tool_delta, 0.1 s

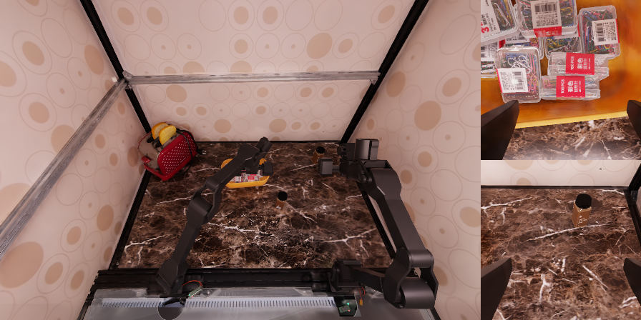R 363 591 477, 1 65 76, 100 -1 -1, 86. L 46 760 554, 2 94 35, 100 -2 0, 81. Camera 876, 0 77 64, 100 1 0

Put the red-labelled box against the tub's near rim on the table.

R500500500500500500500 L500501515502501501501
